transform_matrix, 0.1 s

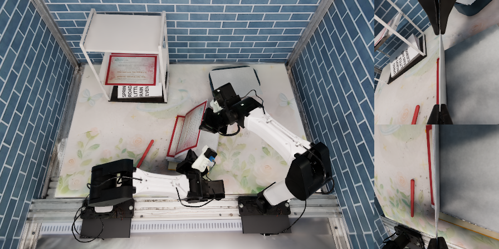R 275 -65 173, 12 55 -83, -21 -80 -56, 2. L 182 -18 141, 94 3 -34, -19 -78 -59, 2. Camera -123 17 963, 46 -3 -89, -2 -100 2
right matrix: 0.971 -0.205 0.119 0.275 -0.236 -0.802 0.548 -0.065 -0.017 -0.561 -0.828 0.173; gripper: 0.002
left matrix: 0.282 -0.193 0.940 0.182 -0.625 -0.780 0.027 -0.018 0.728 -0.594 -0.341 0.141; gripper: 0.002

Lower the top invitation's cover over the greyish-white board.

right matrix: 0.970 -0.201 0.136 0.279 -0.243 -0.796 0.555 -0.063 -0.003 -0.571 -0.821 0.171; gripper: 0.000
left matrix: 0.281 -0.193 0.940 0.182 -0.618 -0.786 0.023 -0.020 0.734 -0.587 -0.341 0.142; gripper: 0.023
